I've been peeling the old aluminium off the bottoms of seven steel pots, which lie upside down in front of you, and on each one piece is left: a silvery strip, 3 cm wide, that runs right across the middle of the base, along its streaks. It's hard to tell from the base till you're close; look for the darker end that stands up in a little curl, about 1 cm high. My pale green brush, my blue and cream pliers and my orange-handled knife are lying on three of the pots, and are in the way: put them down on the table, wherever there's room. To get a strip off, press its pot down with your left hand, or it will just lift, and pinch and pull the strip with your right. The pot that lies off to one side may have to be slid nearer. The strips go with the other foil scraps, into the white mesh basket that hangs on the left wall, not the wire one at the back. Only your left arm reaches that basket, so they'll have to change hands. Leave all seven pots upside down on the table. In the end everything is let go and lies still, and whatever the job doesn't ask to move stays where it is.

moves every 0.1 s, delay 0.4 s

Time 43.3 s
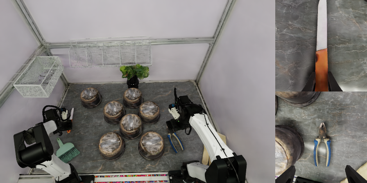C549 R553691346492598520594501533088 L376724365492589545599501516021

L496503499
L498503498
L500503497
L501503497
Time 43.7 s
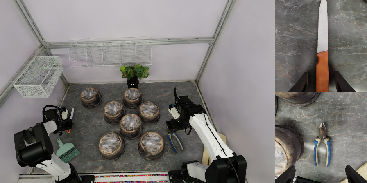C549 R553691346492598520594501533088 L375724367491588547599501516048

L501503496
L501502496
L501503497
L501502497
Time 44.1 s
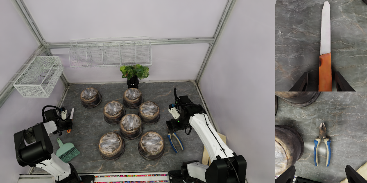C549 R553691346492598520594501533088 L374724367490587548599502516048

L501502497
L501502497
L501502497
L501502497
L501502497
L501502497
L501502497
L501502497
L501502497
L501502497
L501502497
L501502498
L501501498
L501501498
L501501498
L501501498
L501501498
L501501498
hold
L501501499
R490501499501495501500 L501486498
R479501497503490502500 L502471498
R471501496503486503500 L501457499
R479502496502491503500 L498458507503499502500
R479503494502490504500 L501450513509500503500
R475504492503488505500 L509447511511500502500
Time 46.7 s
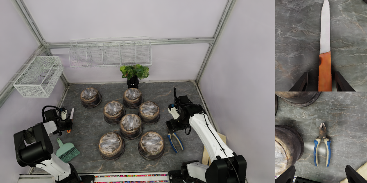C549 R552691346492598520594501535088 L375724365492588546599501516048

R470504490503486505500 L515444509511500501500
R468503491503485506500 L520448506512500500500
R468502492504485506500 L526454502512501499500
R468503493504484506500 L529461499511501498500
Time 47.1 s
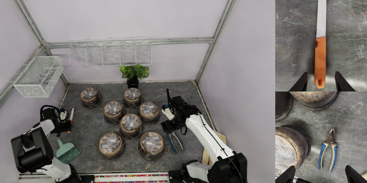C549 R544691346487597522589501546088 L378719359495593537598498518048

R468503492504484506500 L533469493510501497500
R468502493504484506500 L535476491510501496500
R468503493503484506500 L535478489510501496500
R477504495502488505500 L523479499511501497500
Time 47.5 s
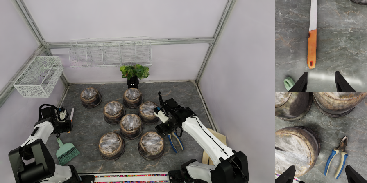C549 R533691343479595522579503561088 L386709353497592538598495519048

R477506495501488504463 L523478501511500497460
R475506494502487504463 L526479499511500497460
R469506492502484505480 L533479493511501496473
R477505493502487504500 L523478500511500497494
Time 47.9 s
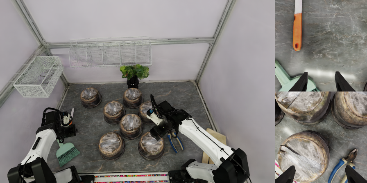C549 R523690342471593523568504573088 L397707343502593537598491518048

R477505494502487504500 L522478500511499497500
R475505494502486504500 L525481497510499496500
R469506492502484505500 L533481491510500496500
R476505494501488504500 L523480498511499497500
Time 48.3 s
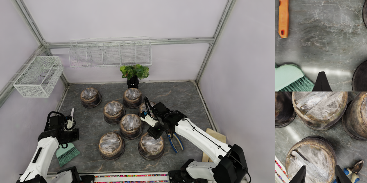C549 R515691341465591521559504581051 L406706336506592538597486518000

R476502495502488505500 L522480498510498496500
R473501496503486505500 L524481496510497495500
R467501495504483506500 L531482491509498495500
R474499496503487505500 L524482497510497495500
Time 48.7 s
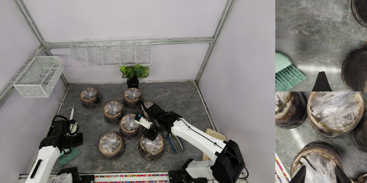C549 R508692339461590518549504587051 L414705330511592538597482516000

R473496497504487506500 L522481497510495495500
R470494498505486507500 L525482496509493494500
R465495496505483508500 L533481490510495493500
R472496497503487507500 L524481498510494492500
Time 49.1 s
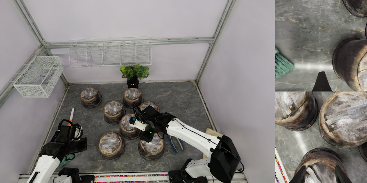C549 R500694337457589514536503593051 L424704322515591538597479513000

R472495497503487507500 L523481499510490491500
R470494497504486507500 L526481497510489490500
R465495495504483507500 L538479489510493488500
R473496496503486506500 L529479498510490487500
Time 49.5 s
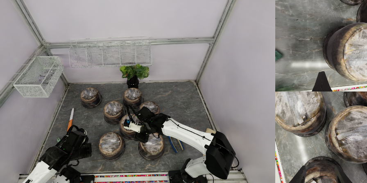C549 R493694336452587512526501597051 L431704315517592536597478510000

R470496495504485507500 L531478502509487486500
R468496494504484507500 L536476504508487484500
R465496493504483507500 L544476499508492483500
R468496494503484507500 L542474511507492482500
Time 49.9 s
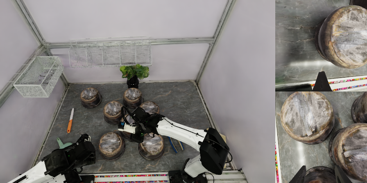C549 R484694335448585507512499599051 L439704306518592536597478508000

R475496496503486507500 L540472521507492480500
R479495496502488506500 L538472526507494481500
R482496496502490505500 L538472524507498482500
R484496495501491505500 L537472521507501483500
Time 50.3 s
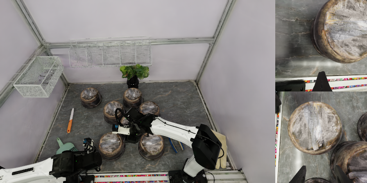C549 R475695333444583502499496600051 L443705304515591538597479513000

R487497495501492504500 L536473518506502483500
R488497496501493504500 L536473517506503484500
R488497497501493504500 L536473516506503484500
R488497497500494504500 L535472517506503485500
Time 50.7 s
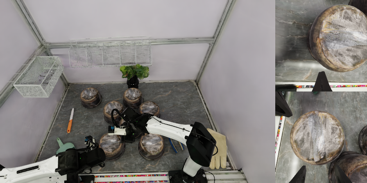C549 R471694333442581500491494599051 L445705308514590540595476521000

R489498497500494503500 L534472516507503485500
R491498497500495503500 L532472514507503485500
R493498496500496503500 L530472512507503485500
R495498497499497503500 L529473511507503485500
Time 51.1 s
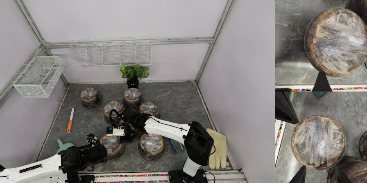C549 R468694332441580498486493599051 L448705311515590540594475521000

R496498497499497503500 L528473511507502485500
R496498497499497502500 L528473511507502485500
R497498497499497502500 L525476510506502486500
R497499498 L519482507505501490500
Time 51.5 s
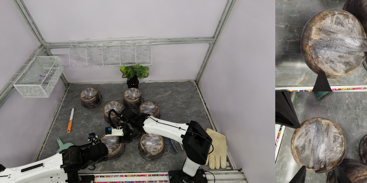C549 R467694332440580497485492599051 L449705312516590540594474520000

R498499499 L512490505503501494500
L507494503502500496500
L503497502
hold
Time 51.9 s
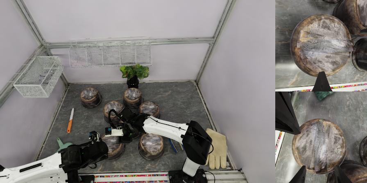C549 R466694331439579495483493598051 L454700314524587543592465518000

hold
hold
hold
hold
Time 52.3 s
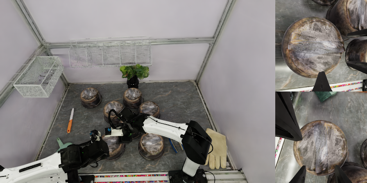C549 R466693331439579494482493598051 L456698315528585544591462517000

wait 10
R501510502 L502504504500500501504
R501519503 L505507508
R501523502 L505510508
R503524500 L505512506
R503519499 L504513502
R502515499 L502515500
R503515499 L499516498498500501500
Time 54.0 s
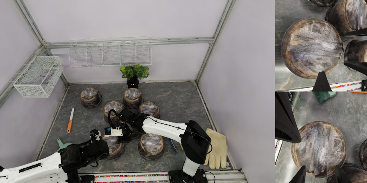C549 R465696332438578495482492598051 L456698316527585545591462518000

R505516498499500498500 L496520496497501503500
R507517497499500497500 L491524492494501507500
R508516496498500496500 L486528488492501509500
R509516496498500496500 L482529485490502511500
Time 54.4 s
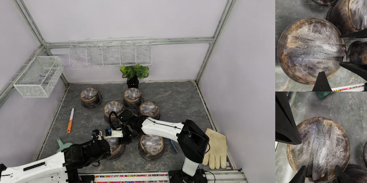C549 R465699332438578495482492598051 L457702317526585545591463517000

R511518495498500495500 L477534482488502513500
R511518495498500495500 L477534482488502513500
R510518495498500495500 L478533483489502513500
R510518495498500494494 L478533483489502513500
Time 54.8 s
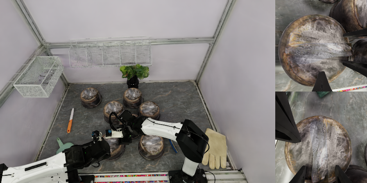C549 R465700332438578495482492598051 L456704316525586544592464518000

R511518495498501494494 L478533483489502513500
R511518496499501494487 L478533483489502513500
R511518497499501494487 L478533483489502513500
R511516498499501494487 L478532483489502513500
R511516500500502494487 L478533483489502513500
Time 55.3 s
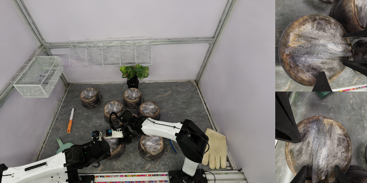C549 R465701332438578494482493598046 L456704316525586544592464518000

R511516499500501494487 L478533483489502513500
R511516497499501494487 L478533483489502513500
R510516497499501493487 L478533483489502513500
R511516497499501493494 L478532483489502513500
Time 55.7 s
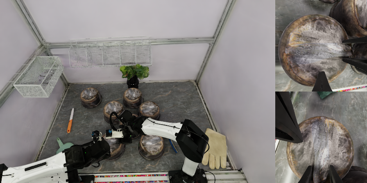C549 R465701332437577493482494598030 L456704316525586544592464518000

R511516497499501493494 L478533483489502513500
R505506499500500497494 L478533483489502513500
R500495501502500500504 L478533483489502513500
R497488502503500503500 L478533483489502513500
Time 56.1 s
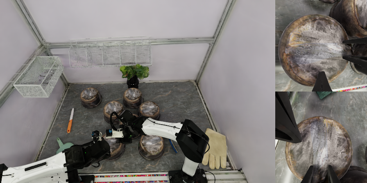C549 R465701332436577494482493598027 L456704316525586544592464518000

R493481503504499505500 L478533483489502513500
R493482503504499505500 L478533483489502513500
R492475503504499507500 L478533483489502513500
R491470503504499507500 L478533483489502513500
R490468504505499508500 L478533483489502513500
R492466504504499506500 L478533483489502513500
R494464503504500505500 L478533483489502513500
R494463503504500505500 L478533483489502513500
R496464502503499505500 L476533483489501514500
R497465501502499504500 L476533483489501514500
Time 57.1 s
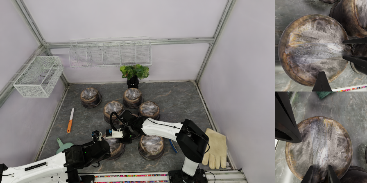C549 R465701332437577494482493598027 L456704316525586544592464518000

R499466500501499503500 L475533482489501515500
R498466499500499503500 L474533482489501515500
R496467499501498505500 L473533482489501515500
R494467499501498507500 L472533482489501516500
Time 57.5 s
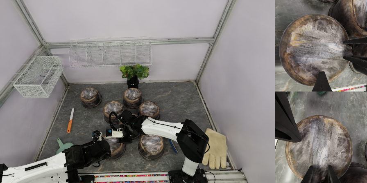C549 R466700332441581495483494598027 L457704316527586544591462517000

R492467499501497508500 L471533482489501517500
R491467499501497509500 L470533482490501517500
R491467498501497509500 L470532482490501517500
R490467498501497509500 L470532482489501517500
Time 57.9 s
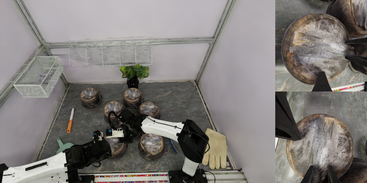C549 R468700332445583495484495599027 L458704316529585543590461517000

R490468498501497509500 L470533482489501517500
R489470499502497509500 L469533482490501517500
R489472499502497510500 L468533483490501518500
R488474500502497510500 L468533483490500518500
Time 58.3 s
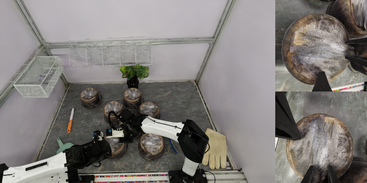C549 R469700332446584495484495599027 L458704316529585543590460517000

R488475500502498510500 L468534483490500518500
R489477500502498510500 L467534483490500518500
R497501499 L469532482490501517500
R508540500496502489500 L469532482489501517500
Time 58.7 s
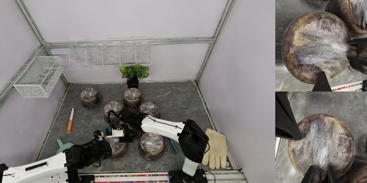C549 R469698332447584494484496599027 L459703316530585543590460517000

R510552500495503484500 L469533482489501517500
R510546501496503486500 L469533481489501517500
R509531501498503489500 L469533482489501517500
R507514502500503494500 L469532482489501517500
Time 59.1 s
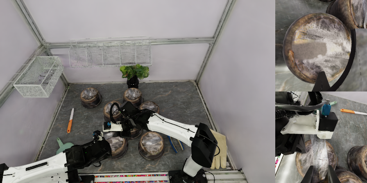C549 R463680332429571496481487597027 L458704316529585544590460517000

R504504502500502497500 L469532482489501517500
R502502501 L469532482490501517500
R502501500 L469532482490501517500
L469532482490501517500
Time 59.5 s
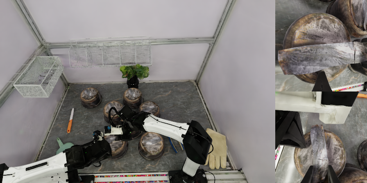C549 R465691332437578494481492598027 L458704316529585544590460517000

L469532482489501517500
L469533482489501517500
L469533481489501517500
R500495501499500502490 L476524487493501513490
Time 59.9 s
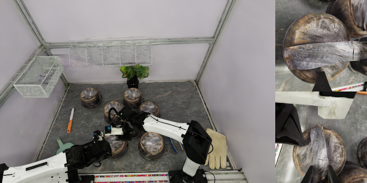C549 R466692332439579495482492598027 L458704316529585544590460517000

R501491502498500503490 L483515493496500509500
R502486502497500505490 L491506498499499505500
R502482501496500506490 L498498503502499501500
R502474503494500509490 L494489497508503498500
R503466503494500511490 L490479490515506496500
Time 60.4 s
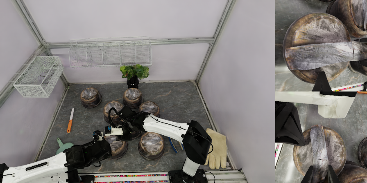C549 R466692332439579494482493598027 L458704316529585544590460517000

R503458504493499513490 L486472487520509494500
R502451504494499515490 L488465489523510492500
R501449503494498516490 L489465499524508493540
R502451501494498516490 L490466504524508494540
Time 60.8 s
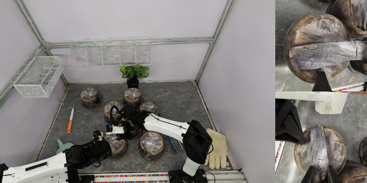C549 R468691333437577491483498599026 L457703315531584546590460513000

R503452500493498516490 L491464511525507494540
R504452500493498515490 L494460515526508493537
R504451500494498515490 L497458518526510492529
R504450500494498516490 L500455519526511491511
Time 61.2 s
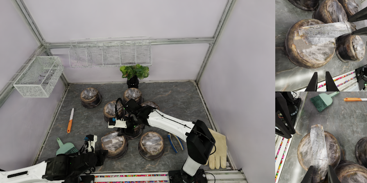C549 R469682336430570487484503599026 L455693310547568556585449491039

R505451500494498516490 L505451516527514490500
R505451500494498516490 L512448511527519489500
R505451500494497516490 L515446509528522489500
R506450499494497516490 L516442506530524488500
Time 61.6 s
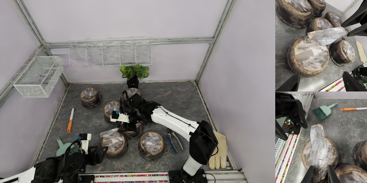C549 R470674338423561482485509598026 L450684316553552568582448476075

R507450499494497515490 L518439502532527488500
R507450498494497515490 L520436498534529487500
R507450498494498515490 L520434497536529488500
R508451498494498515490 L520434496536529489500
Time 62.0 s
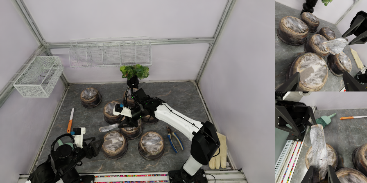C549 R472666340417551479484514598026 L447676324558536573578448464075

R508450498494498516490 L516434496537527491500
R507448500496498517490 L512433495538525491500
R505455499499497514490 L509431494539523491500
R504463497502497511490 L507431492540521491500
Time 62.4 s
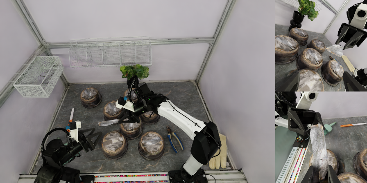C549 R474658342412541475483522596026 L448665329572514568565450443075

R503471496503497509490 L515439491535516494500
R503477496503498507490 L521447491530511496500
R503479497504498506490 L523456490524506498500
R503480497504499506490 L514459490521502498500
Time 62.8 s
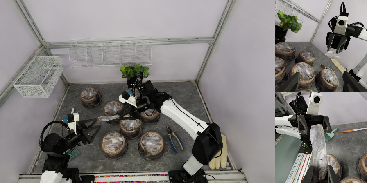C549 R475650343409532473481526595026 L450654334583494556548457424075

R503482498504499505490 L508463496518497498500
R502486498503499504490 L507469500515497498500
R500492499502499502490 L508471501513497498500
L507475502511497498500
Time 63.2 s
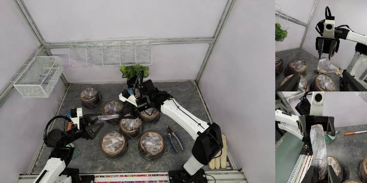C549 R475648343409530472480526594026 L457648334589486543536465413075

R499503501 L504477502510497498500
R499504501 L503477501509497498500
R499504501 L504476501509498499500
R500504501 L505476500509498499500
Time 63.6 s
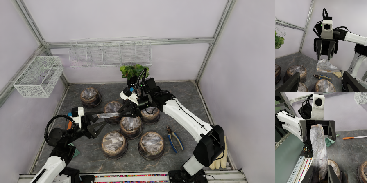C549 R476644342408526472478522595026 L460645335588483543537470412075

R500503501 L504477499509498498500
R499503501 L502479499509498498500
R500503501 L500480498508498498500
R500503501 L499479498509499498500
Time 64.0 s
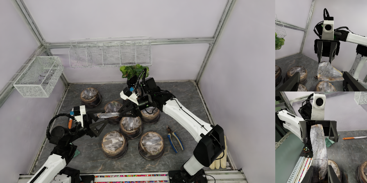C549 R476644342408526472478522595026 L462644336588483544538471412075

R500503501 L499478496509499498500
R499503501 L499477496509499498500
R499503501 L499480495508500498460
R499502501 L499487497506500498460
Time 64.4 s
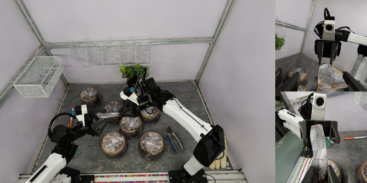C549 R476644342408526472478522595026 L463644337588483545539471413075

R499502501 L499493498504500499460
L499496499502499499464
L499497499501499499469
L499499500501499500469
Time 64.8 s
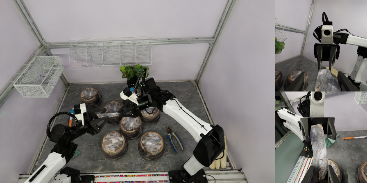C549 R475644342408527472478522595026 L463640336588480543538475411037

L498499502500499500469
L499499501
hold
hold
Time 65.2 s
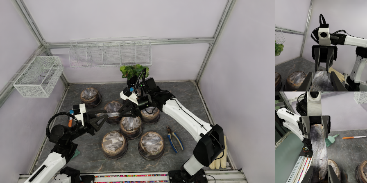C549 R475644342408527472478522595026 L463639336588479543538476411032

hold
R500500500500500500525
R500500500500500500525
R500500500500500500517
L501502499
L501503499
L501503499
L488504497
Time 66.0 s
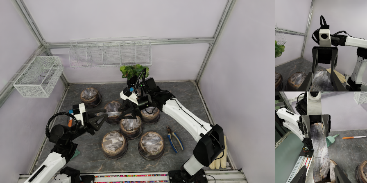C549 R475644342408527472478522595050 L463638336587478545540477411032

L476504494
R506511497502499493500 L465499499498495503490
R511521494504498485500 L464497502495490506490
R511520494504498485500 L478501501493493505490
R515528492506498481500 L478499507490491506490
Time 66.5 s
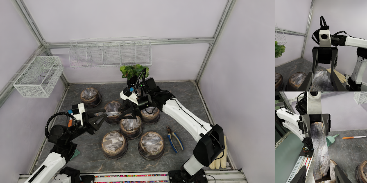C549 R475644342408527472478522595050 L459637337586478546542477412032

R519534490506497477500 L473501512489487507490
R516529492506497481500 L476506514489488506490
R517531490506496479500 L473505513489487506490
R518534487507495477500 L471505513488486507490
